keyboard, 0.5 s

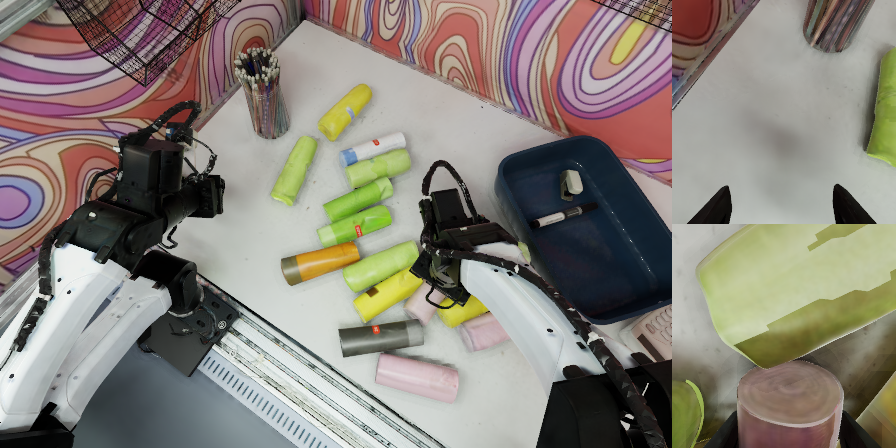R 195 674 171, 16 98 10, 79 -7 -60, 59. L -246 585 324, 5 73 68, 100 -1 -6, 60. Camera 699, -1 92 39, 100 1 0

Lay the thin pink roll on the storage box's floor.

R> w1 x59
